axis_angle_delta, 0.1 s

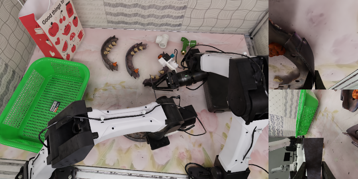R 323 -98 95, -16 94 -30, 31 -24 -92, 26. L 133 -74 37, -5 12 -99, -95 -32 1, 5. Camera -3 -23 711, 45 2 -89, 1 -100 -2

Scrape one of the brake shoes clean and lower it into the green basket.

right position: -0.2 0.0 0.5; rotation: 0.80 0.59 0.09 1.5; gripper: 0.0
left position: -0.5 0.9 -0.5; rotation: 0.83 -0.01 0.55 1.8; gripper: 0.0
